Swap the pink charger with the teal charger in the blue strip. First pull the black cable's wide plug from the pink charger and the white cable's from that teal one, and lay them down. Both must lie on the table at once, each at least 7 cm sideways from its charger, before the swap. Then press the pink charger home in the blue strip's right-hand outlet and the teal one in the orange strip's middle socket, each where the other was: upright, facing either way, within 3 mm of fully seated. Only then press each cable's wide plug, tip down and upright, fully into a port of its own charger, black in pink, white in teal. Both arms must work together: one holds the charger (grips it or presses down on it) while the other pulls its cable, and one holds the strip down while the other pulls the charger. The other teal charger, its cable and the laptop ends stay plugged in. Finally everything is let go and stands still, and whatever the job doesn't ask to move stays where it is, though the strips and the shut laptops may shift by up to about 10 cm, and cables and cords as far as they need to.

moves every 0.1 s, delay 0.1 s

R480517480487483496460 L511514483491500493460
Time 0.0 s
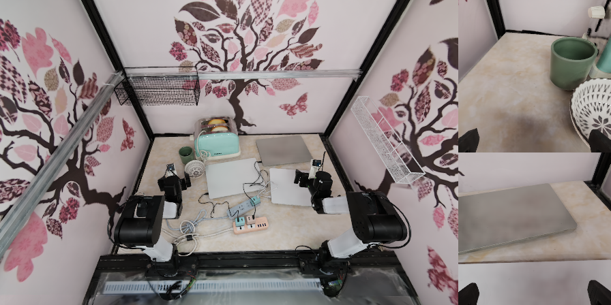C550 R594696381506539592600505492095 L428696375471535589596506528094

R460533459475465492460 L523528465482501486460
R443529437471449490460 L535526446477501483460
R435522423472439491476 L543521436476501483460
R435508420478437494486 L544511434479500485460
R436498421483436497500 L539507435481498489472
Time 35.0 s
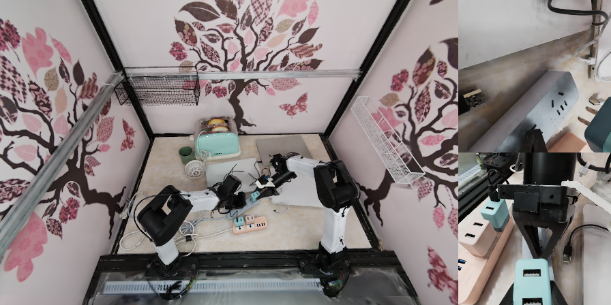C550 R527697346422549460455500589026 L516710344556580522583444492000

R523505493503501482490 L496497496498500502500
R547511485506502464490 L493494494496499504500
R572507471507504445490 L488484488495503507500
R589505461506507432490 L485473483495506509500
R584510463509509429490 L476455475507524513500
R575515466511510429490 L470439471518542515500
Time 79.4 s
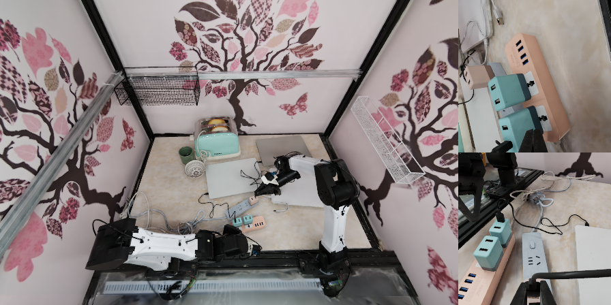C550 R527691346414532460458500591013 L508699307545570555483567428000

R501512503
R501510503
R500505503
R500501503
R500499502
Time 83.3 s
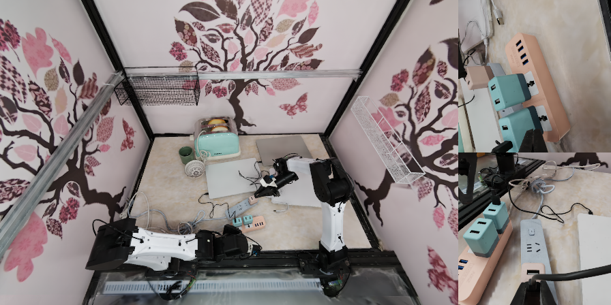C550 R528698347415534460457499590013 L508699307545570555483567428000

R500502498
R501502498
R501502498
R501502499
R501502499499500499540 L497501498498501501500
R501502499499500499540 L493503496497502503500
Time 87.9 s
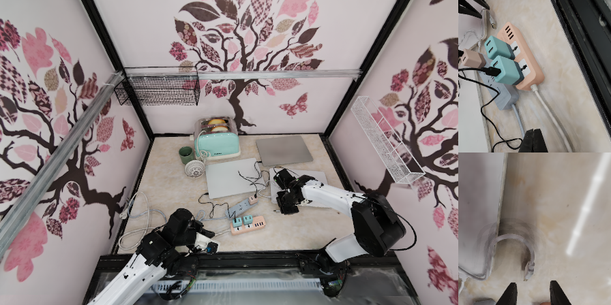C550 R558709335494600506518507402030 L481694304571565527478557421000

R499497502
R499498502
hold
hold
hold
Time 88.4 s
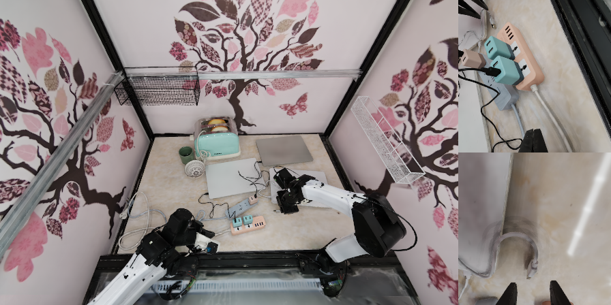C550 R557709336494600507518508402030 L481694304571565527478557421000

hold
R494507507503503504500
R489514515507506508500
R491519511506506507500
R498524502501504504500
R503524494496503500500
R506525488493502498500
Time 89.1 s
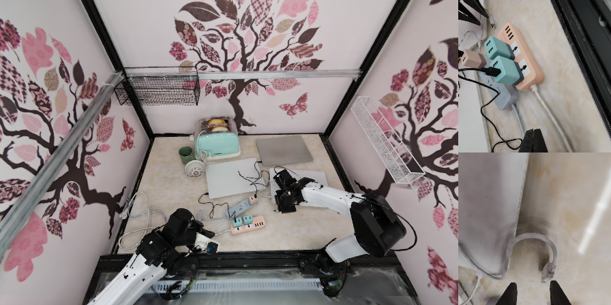C550 R555712340489598514515516402030 L481694304571565527478557421000

R505521487493501498500
R505516489494502499500
R504512492496502500500
R503511492496502500500
R503511492496502500500
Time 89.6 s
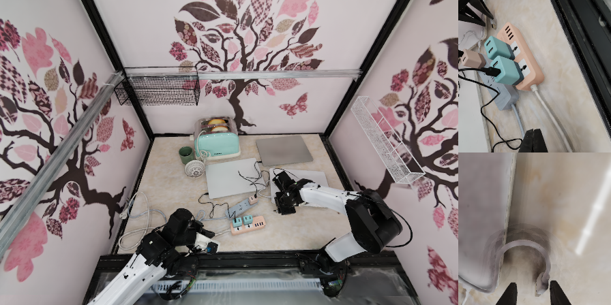C550 R556714338491599512515513402030 L481694304571565527478557421000

R503511492496502500500
R503510493496501500500
R501506495
R500502498
hold
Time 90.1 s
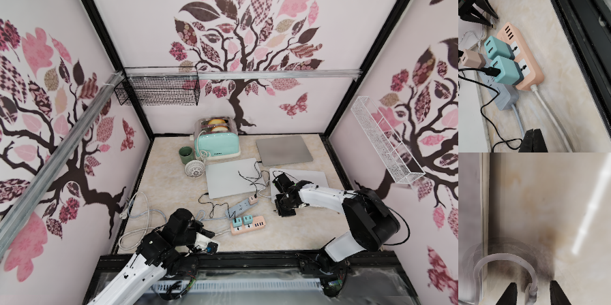C550 R556717336491599508515509402030 L481694304571565527478557421000

hold
hold
hold
R501500500500500500470
R501499500500500500470
R500499501500500500489
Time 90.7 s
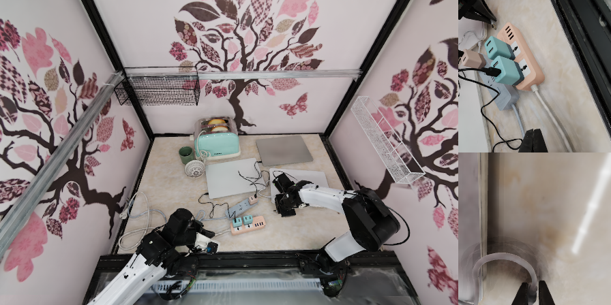C550 R556717336490599508514509401006 L481694304571565527478557421000

R500499500500500500495
R508487489495499496495
R516474478490499492495
R512455487501487485495
R504440502514474480495
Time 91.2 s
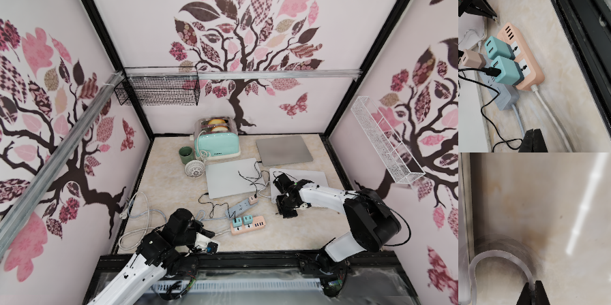C550 R559713333496600502515503401006 L481694304571565527478557421000

R488441511527461476496
R478447514532454474495
R474454510534453473495
R471453510535453475495
R464451509538455478495
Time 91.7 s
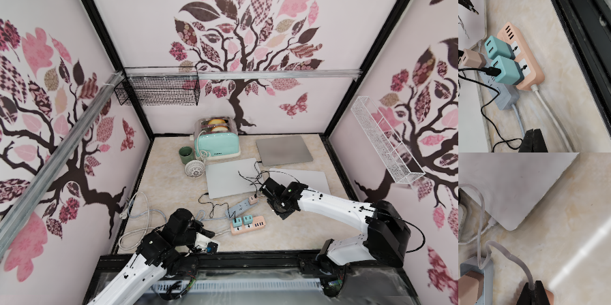C550 R548697332509592538570521431006 L481694304571565527478557421000

R457449509541455481495
R451451507544458483495
R449454504546460483495
R452461499546465481495
R452462495547468481495
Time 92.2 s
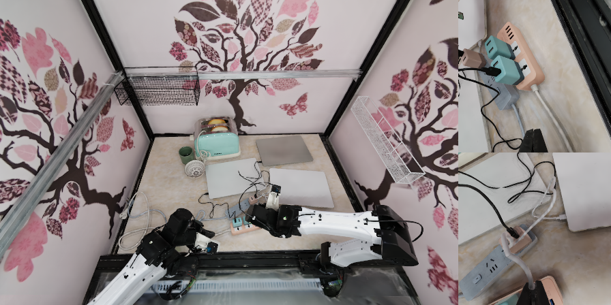C550 R531686329492565575598518494006 L481694304571565527478557421000

R453471492541475487495
R456481490535481493495
R476505492519490495495
R495525492506496495495
R502518496
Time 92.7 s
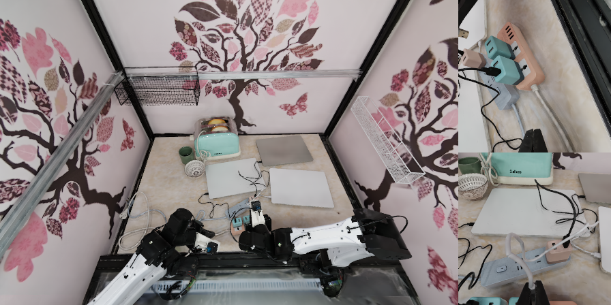C550 R520689324478542588597497525006 L481694304571565527478557421000

R501508497
R496496498501500504495
R495494498501500504495
R495495498501500504495
R495495498501500504495
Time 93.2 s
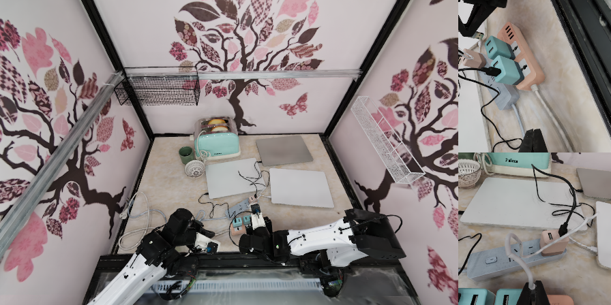C550 R521692324480544588597494525006 L481694304571565527478557421000

R495495498501500504495
R496495499501500503495
R497495500
R498496501
R499496501
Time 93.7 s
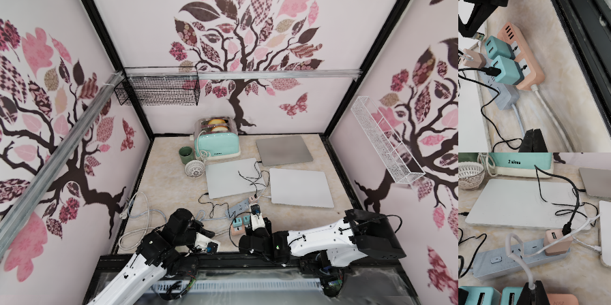C550 R520692323479543588597497525006 L481694304571565527478557421000

R499496501
R499497501
R499497501
R499497501
R499498500
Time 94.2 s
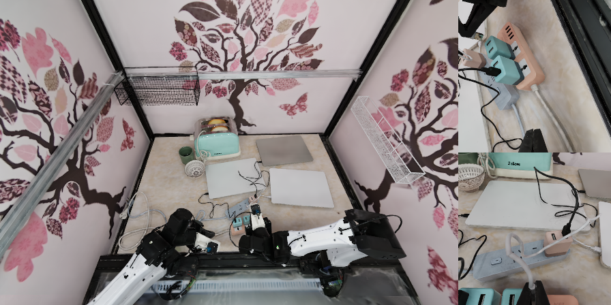C550 R520691324479542588597497525006 L481694304571565527478557421000

R499498500
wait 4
R500501499507500503495
R500502498514501507495
R501507498513501506495
R503512499509501502495
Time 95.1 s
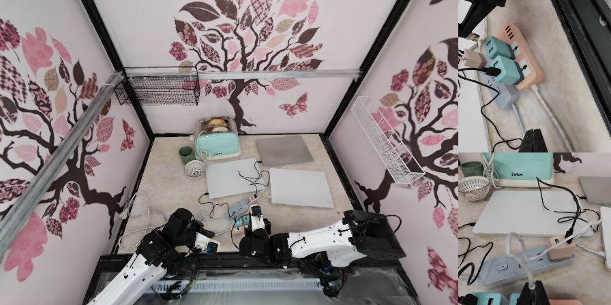C550 R519691323476533591597501525006 L481694304571565527478557421000

R502508501505501501495
R502507501
R504509500
R505512500500500496495
R506512500500500495495
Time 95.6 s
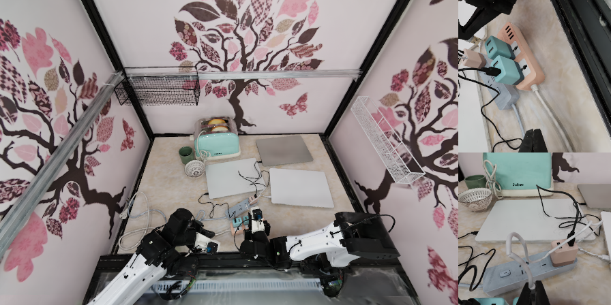C550 R518690323476528593597505524006 L481694304571565527478557421000

R506512499500500495495
R506512499500500495495
R506512499500499495495
R505511499500499495495
R504507500500499497495
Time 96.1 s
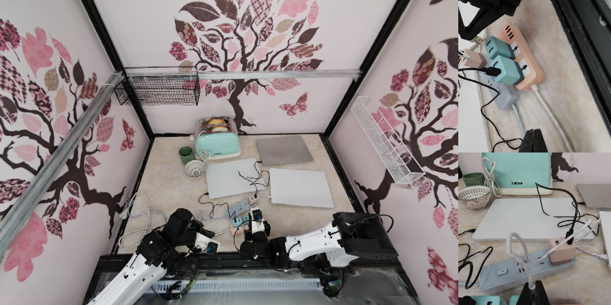C550 R520692323477529593597501524006 L481694304571565527478557421000

R500503500
hold
hold
hold
hold
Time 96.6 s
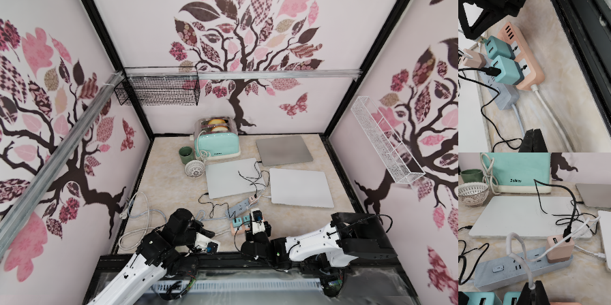C550 R520693323477529593597500524006 L481694304571565527478557421000

hold
R500503500
R501506500499500499495
R501508500
R500508500
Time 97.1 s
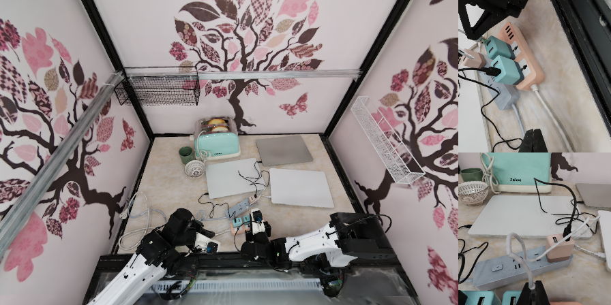C550 R520694323477529593597499524006 L481694304571565527478557421000

R500508500
R501509500
R502517498495498496495
R503525495492495492495
R507538490487492486495
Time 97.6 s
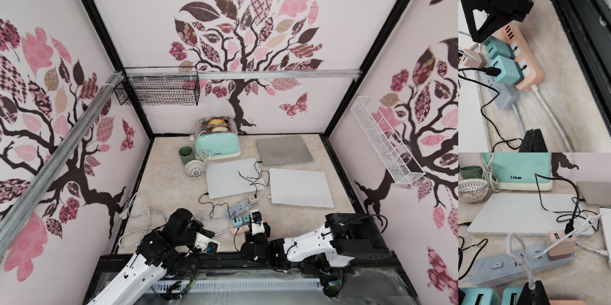C550 R519695323477529593597500524006 L481694304571565527478557421000

R510550486482489481495
R513559483479488477495
R517567479476486474495
R517563480478487476495
R517564480478487476495
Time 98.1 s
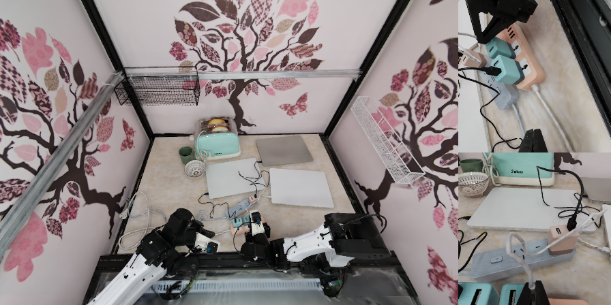C550 R519697323476531592597499526006 L481694304571565527478557421000

R517564480478487476495
R517563480478487476495
R510540489487493486495
R503517497496498495495
R502509500499500499495
R501500502501502502495
R502501501
R502502501
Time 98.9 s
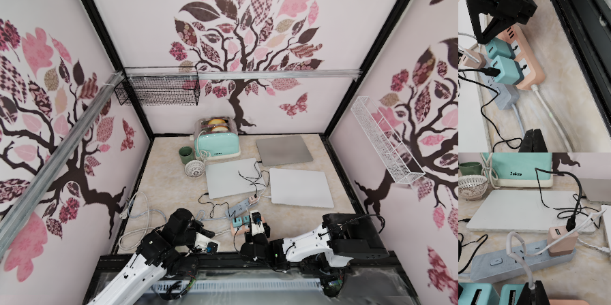C550 R519697323477530593597500525006 L481694304571565527478557421000

R502502501
R502503501
R502503501
R502503501
R501502501
R501503500
R501503500
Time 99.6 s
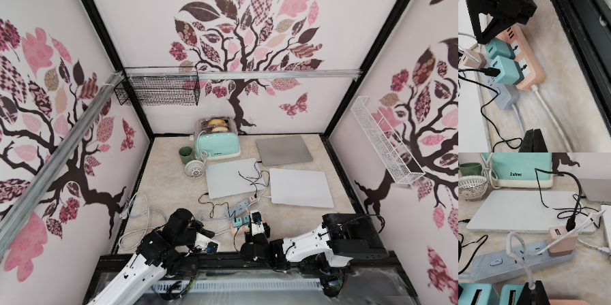C550 R519697323477529593597500524006 L481694304571565527478557421000

R501502500
R501502500
R501502499
R501502499
R500502500500499498537
R500502500500499499537
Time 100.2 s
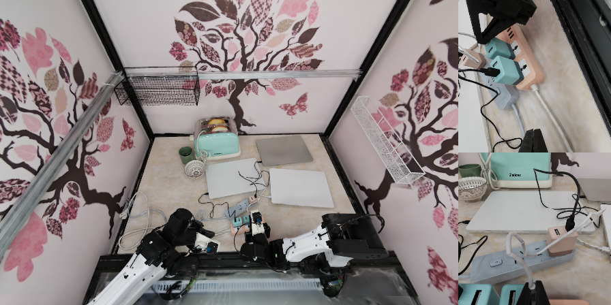C550 R520698323477530593597500524016 L481694304571565527478557421000

R500501500500500499525
R498498500
R498498500
R498498500
R507499496500502498500 L498500495500503502540
R517500492500504496500 L496499491499507503540
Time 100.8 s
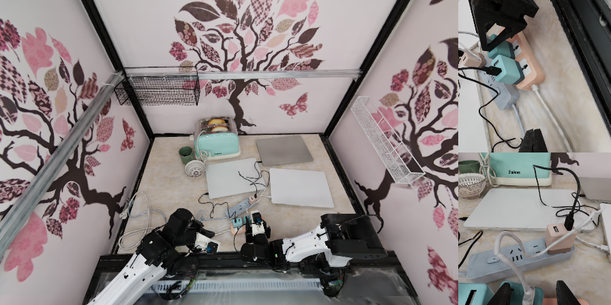C550 R520698323478530593597500524041 L481694304571565527478557421013

R524496484501505495500 L493495491499508502536
R530491478502505494500 L491488492499509501511
R541477478504504491500 L493480492501510497506
R552461482507505489500 L495477489501512495500
R530451485505501501500 L494480498501505496500
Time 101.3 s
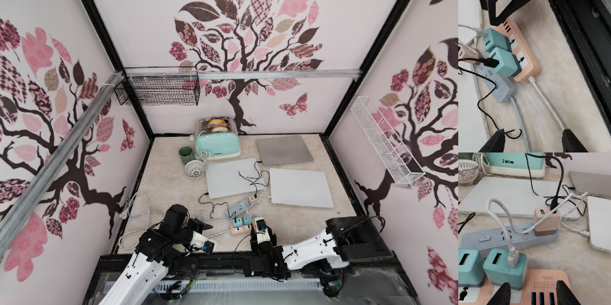C550 R529697314483534592597491522041 L477692305570567525475556421049

R505450486503498512500 L493483507501497497500
R495462492502497513500 L496487506501497498500
R494475497503499509500 L499490501
R498484500504500505500 L502492498
R498487501504500503500 L502492497
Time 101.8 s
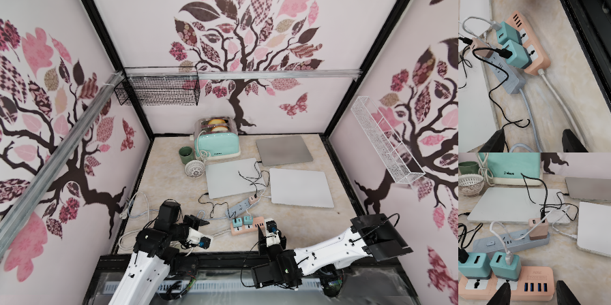C550 R531688310479534592597498523041 L474690307569567528478557420049

R497487500504500504500 L502492497
R497487500504500504500 L502492497
R497488500504500504500 L502494497
R498491501503500503500 L502497498
R500494501 L501499498
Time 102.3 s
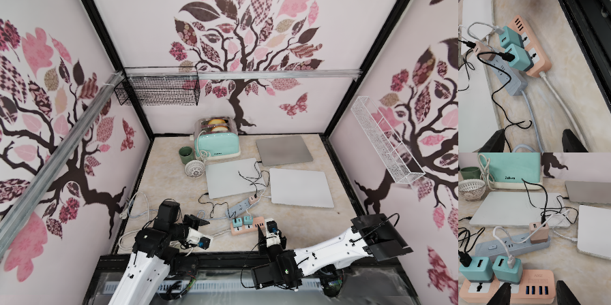C550 R530685310478531593597499523041 L475688306570566528478557421049

R500496500
hold
hold
hold
hold
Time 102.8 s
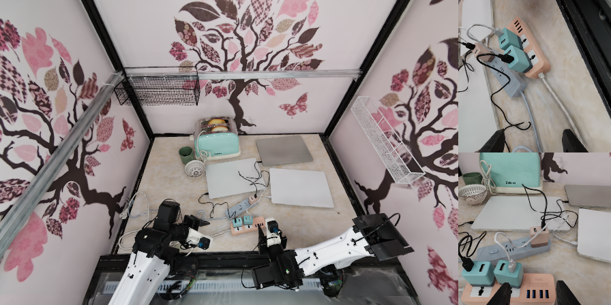C550 R530684311478530593597500523041 L475688306571565527478557421049

hold
hold
hold
hold
hold
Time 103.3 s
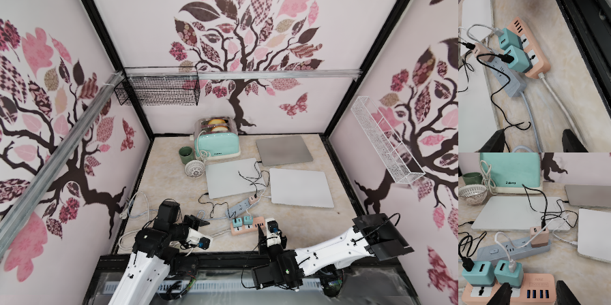C550 R530684311478530593597500523041 L475688306571565527478557421049

hold
hold
hold
hold
hold
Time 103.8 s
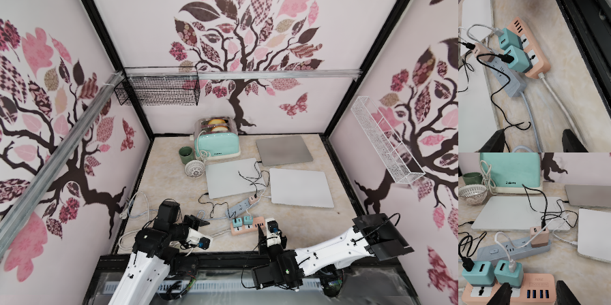C550 R530684311478530593597500523041 L475688306571565527478557421049

done
